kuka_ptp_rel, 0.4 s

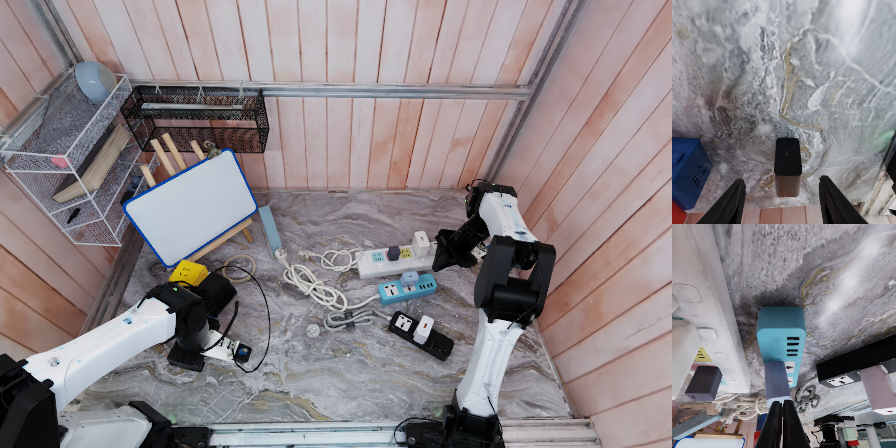R joints -12 124 105 -83 -22 63, 375 -327 103, -10 41 -91, -97 -23 1, 0. L joints -30 74 45 -64 -11 72, 171 246 80, 5 20 -98, -98 20 -1, 51. Camera -115 -43 872, 64 -2 -77, -2 -100 1

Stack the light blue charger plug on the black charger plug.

R: GRIP(0.2)
L: PTP_REL {A1 -6.37, A2 7.30, A3 13.12, A4 10.83, A5 17.99, A6 -10.95}
L: GRIP(57.7)
